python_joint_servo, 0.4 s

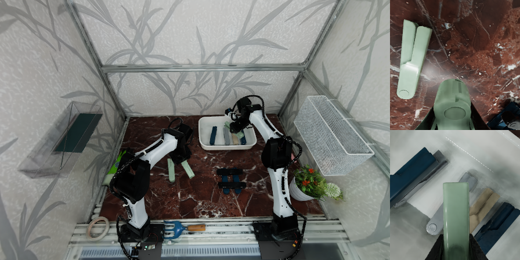R joints 11 140 134 -66 -10 -24, 528 -176 101, 27 23 -94, 60 -80 -3, 26. L joints -28 105 82 -60 2 -58, 320 127 96, 9 -9 -99, 49 -86 12, 31. Camera -121 61 882, 64 0 -77, -1 -100 -1
right.servo_j([0.187, 2.436, 2.335, -1.146, -0.171, -0.422])
right.gripper.move(0.026)
left.servo_j([-0.486, 1.825, 1.436, -1.050, 0.042, -1.011])
left.gripper.move(0.031)

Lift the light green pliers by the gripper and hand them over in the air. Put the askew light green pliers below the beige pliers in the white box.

right.servo_j([0.168, 2.449, 2.388, -1.138, -0.194, -0.457])
right.gripper.move(0.023)
left.servo_j([-0.498, 1.833, 1.439, -1.008, 0.054, -1.035])
left.gripper.move(0.028)
